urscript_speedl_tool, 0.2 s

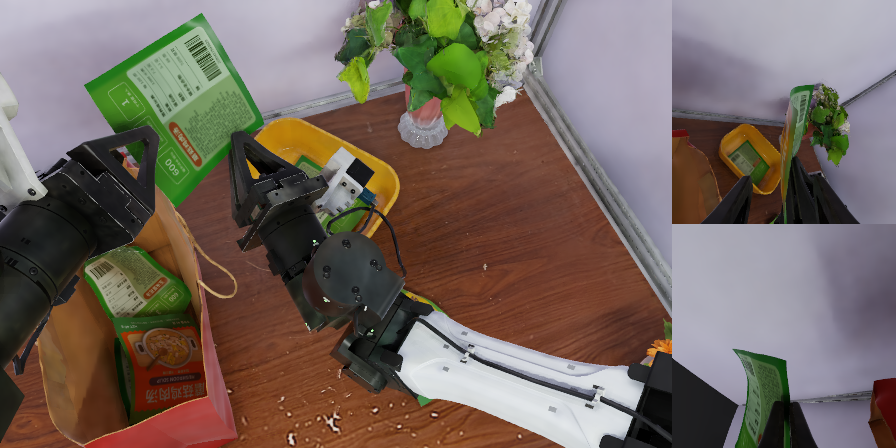R -95 441 313, -50 -20 84, -40 92 -2, 7. L -173 365 253, 25 30 92, 80 -60 -2, 46. Camera 774, -1 89 46, 100 1 0

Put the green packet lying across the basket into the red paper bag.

speedl(in_tool([0.000, 0.000, 0.000, 0.00, 0.00, 0.00]), a=5) # right
rq_move(255) # right
speedl(in_tool([-0.002, -0.019, 0.055, 0.01, -0.01, -0.03]), a=5) # left
rq_move(253) # left
